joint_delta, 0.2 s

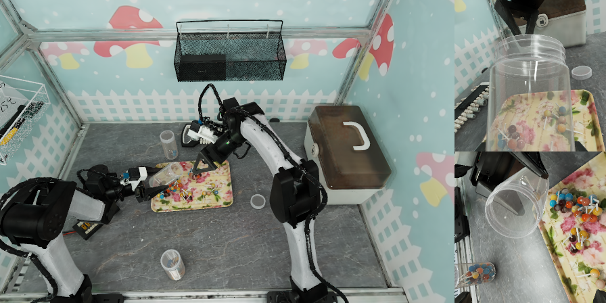R joints 24 123 120 -79 -47 -33, 354 -14 206, -20 71 -67, 80 -28 -54, 82. L joints -6 107 33 68 66 21, 348 118 140, 32 -95 -5, -92 -30 -27, 55. Camera -123 -80 864, 63 -2 -78, -2 -100 1

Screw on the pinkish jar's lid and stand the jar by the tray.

R474492464447546373501 L500500500500500500459
